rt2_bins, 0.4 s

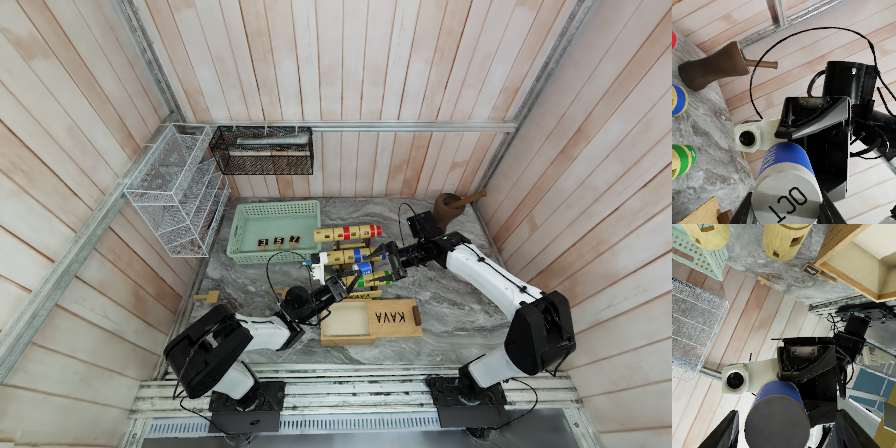R 271 -42 230, -8 90 -43, -88 -26 -39, 58. L 257 -1 224, 53 -84 13, -39 -11 91, 34. Camera -118 62 904, 63 -1 -77, -2 -100 0

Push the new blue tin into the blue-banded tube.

0 127 130 128 129 128 128 97 128 128 128 128 128 128 193
